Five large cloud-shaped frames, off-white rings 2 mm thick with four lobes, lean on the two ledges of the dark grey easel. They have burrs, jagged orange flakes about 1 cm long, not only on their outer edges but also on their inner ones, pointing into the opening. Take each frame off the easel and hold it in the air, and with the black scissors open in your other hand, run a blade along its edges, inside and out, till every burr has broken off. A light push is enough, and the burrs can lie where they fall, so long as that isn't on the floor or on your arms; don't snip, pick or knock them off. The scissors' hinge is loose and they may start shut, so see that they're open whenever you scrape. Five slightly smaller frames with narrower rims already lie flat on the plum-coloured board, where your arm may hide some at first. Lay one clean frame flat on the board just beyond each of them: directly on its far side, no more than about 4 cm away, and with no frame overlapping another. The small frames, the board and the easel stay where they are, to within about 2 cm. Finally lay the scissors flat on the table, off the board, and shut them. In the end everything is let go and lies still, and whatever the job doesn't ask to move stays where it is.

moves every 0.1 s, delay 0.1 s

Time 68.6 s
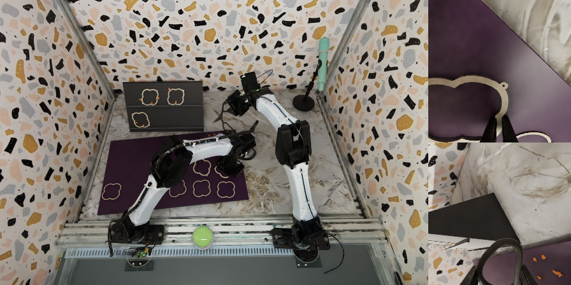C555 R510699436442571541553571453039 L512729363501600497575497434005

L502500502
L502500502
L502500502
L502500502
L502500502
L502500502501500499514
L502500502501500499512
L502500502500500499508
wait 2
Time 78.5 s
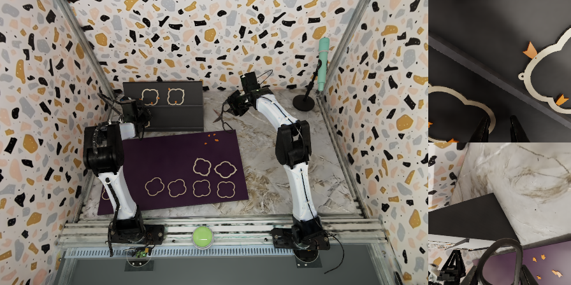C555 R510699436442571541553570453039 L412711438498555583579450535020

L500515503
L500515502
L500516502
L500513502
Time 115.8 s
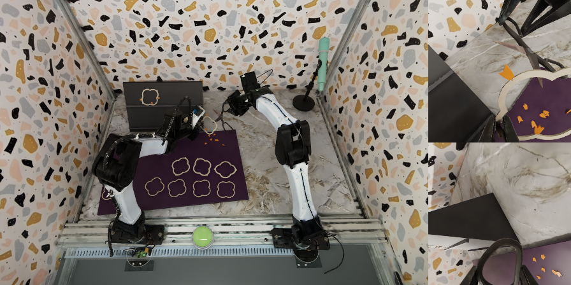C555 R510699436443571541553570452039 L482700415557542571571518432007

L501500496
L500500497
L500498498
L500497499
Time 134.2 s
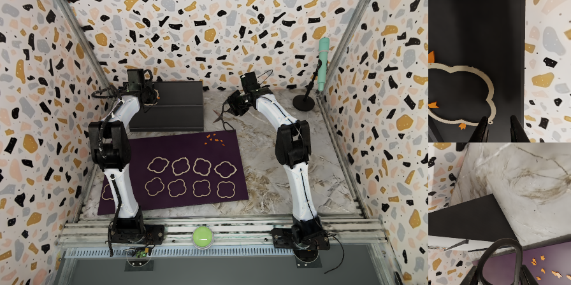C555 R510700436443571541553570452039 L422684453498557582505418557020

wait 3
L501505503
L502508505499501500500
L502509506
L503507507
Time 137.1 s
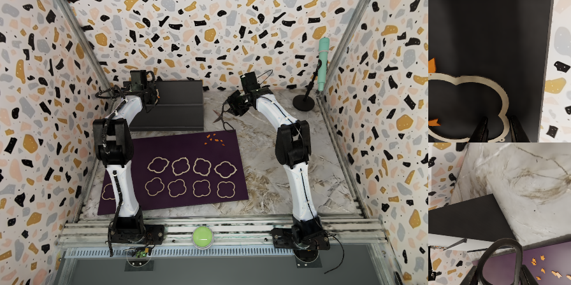C555 R510700436443571541553570452039 L422690456497558581506419558020

L503498500
L503498500
L503492499500501499500
L503486497499500499500
L503480495
L499478493498498499500
L493485491497496499500
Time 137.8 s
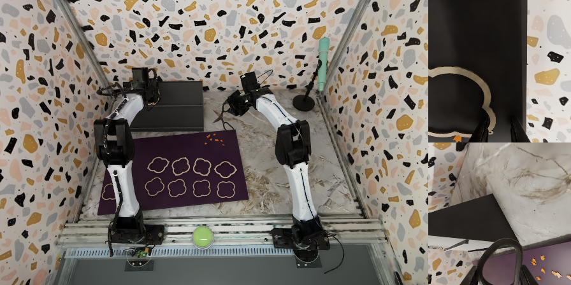C555 R510700436443571541553570452039 L427686457502557582508418557020

L484493490496494500500
L479499490495493500500
L479498490496493500500
L479497492497493500500
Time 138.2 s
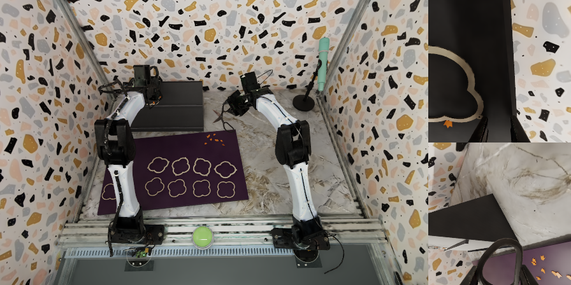C555 R510700436443571541553570452039 L429684457504558581508419558020

L479497492498493500500
L483495493498494501500
L484494495499495501500
L486492496500496501500
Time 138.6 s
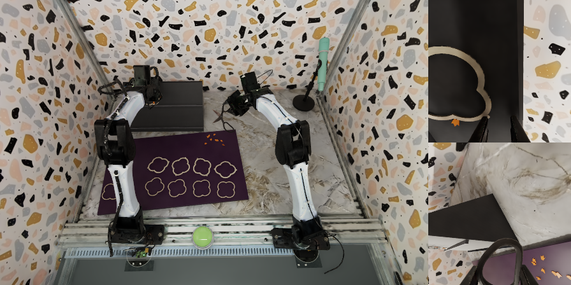C555 R510700436443571541553570452039 L428685455502561580506421560020

L491491498502497501500
L496491499
L501495500
L502501501
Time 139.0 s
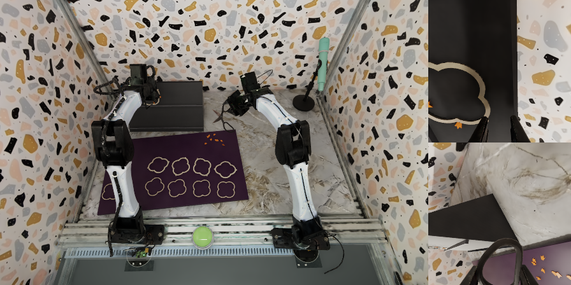C555 R510700436443571541553570452039 L425682454499560580505420560020

L502505502
L502506502
L502505502
L502505501
L502506501
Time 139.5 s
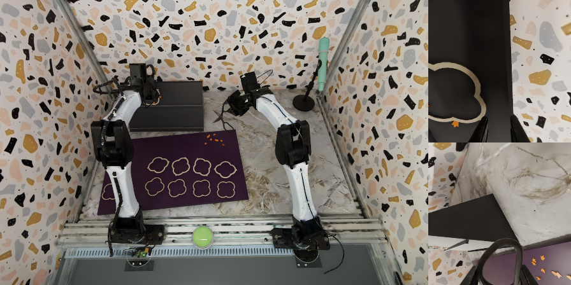C555 R510700436443571541553570452039 L425681455499559581505419559020

L502507500
L502506500
L501506500
L501504501
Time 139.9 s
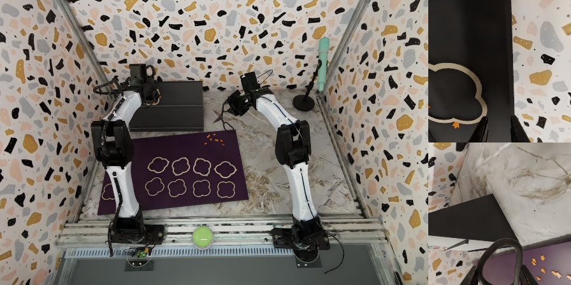C555 R510700436443571541553570452039 L425682455499559581505419559020

L500504501
L500504501
L500503501
L501509502499500499500
L501513504499499497500
L501515505499499497500
L501517505499498496500
L502517504499498496500
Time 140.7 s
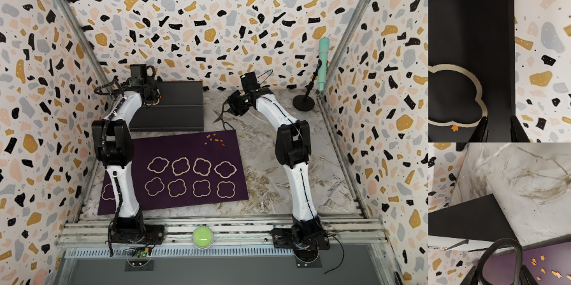C555 R510700436443571541553570452039 L425683456499559581503419559020

L502515504500498496500
L501512504500499497500
L500511504
L501512504500499497500
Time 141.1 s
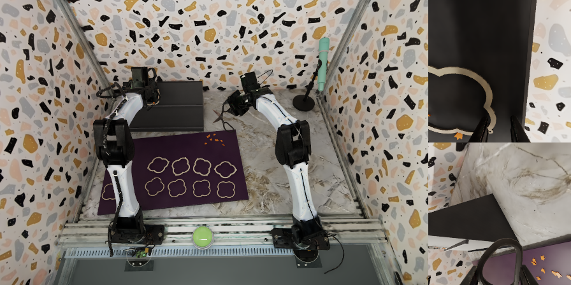C555 R510700436443571541553570452039 L425686456499559581500419559020

L502511503
L502510502
L501508501
L501507501
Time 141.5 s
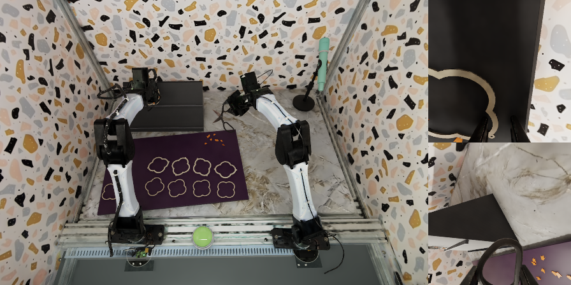C555 R510700436443571541553570452039 L425687457499558581499419558020

L502507501
L502507501
L501507501
L500507500
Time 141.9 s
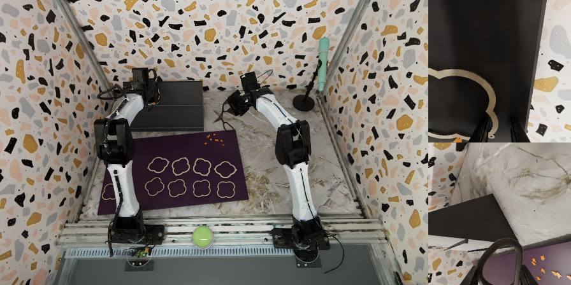C555 R510700436443571541553570452039 L425687457499558582498418558020

L501507499
L501507499
L501506499
L500507498
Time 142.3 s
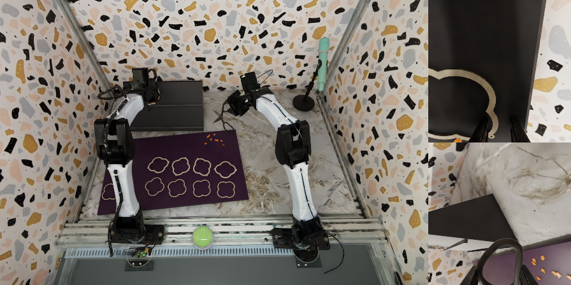C555 R510700436443571541553570452039 L425687458499557582498418557020

L500506498
L500506498
L501506498497500500481
L501506498497500500481
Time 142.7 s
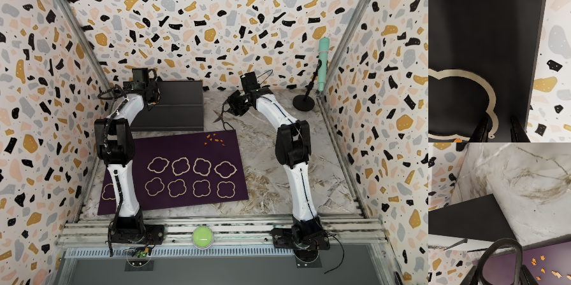C555 R510700436443571541553570452039 L425687458499557582498418557020

L500502499499500500494
L499502498498500500495
L500503498498500500495
L500503498498500500495
L500489490
L500476483
L505472476501505506495
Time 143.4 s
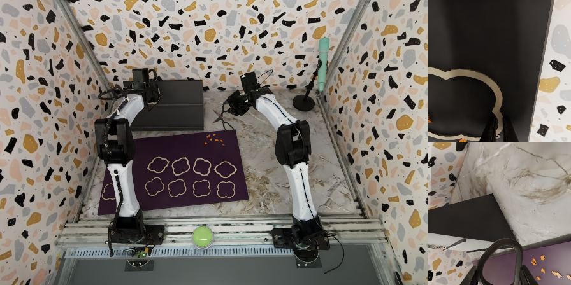C555 R510700436443571541553570452039 L425688458499558582498418558006

L509469471504510511495
L517471470508514516495
L524474468509516519495
L531465475516519520495
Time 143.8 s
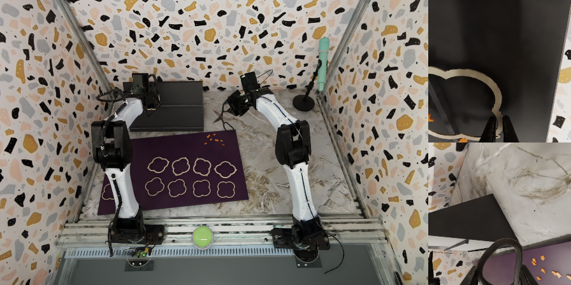C555 R510700436443571541553570452039 L427693448501563578509423563006

L533454481522520520495
L531448485525520520495
L530446487527520520495
L530448487527520520495
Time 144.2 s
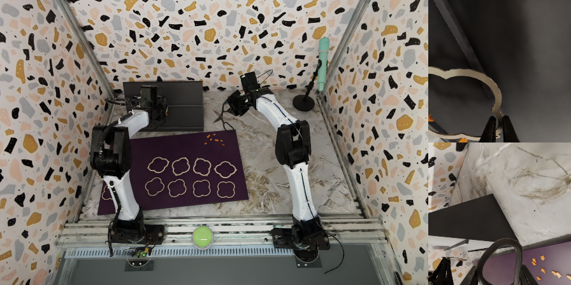C555 R510700436443571541553570452039 L437698438507562578534425556006

L531450486526520519496
L531451486526519519495
L531451486526519519495
L532452485527519519495
